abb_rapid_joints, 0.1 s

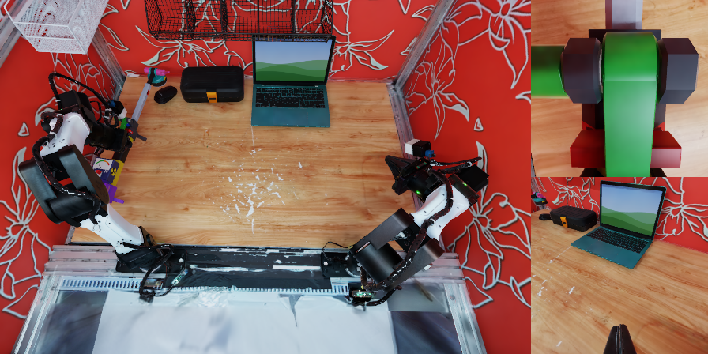R joints -53 67 46 -49 -72 -71, 250 -373 201, 82 50 -29, 52 -86 0, 0. L joints 27 97 73 -49 14 34, 349 431 104, 37 -9 -92, -16 -99 3, 33. Camera -154 -33 869, 46 0 -89, 2 -100 1
T_ROB_R: MoveAbsJ [-52.8,67.3,45.5,-49.2,-71.5,-70.8], vmax, fine, tool0;
T_ROB_R: g_MoveTo 0.0;
T_ROB_L: MoveAbsJ [27.2,97.0,72.8,-48.5,14.3,33.8], vmax, fine, tool0;
T_ROB_L: g_MoveTo 33.0;

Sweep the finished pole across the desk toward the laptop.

T_ROB_L: MoveAbsJ [25.8,98.8,74.4,-50.8,10.6,34.0], vmax, fine, tool0;
T_ROB_L: g_MoveTo 21.2;
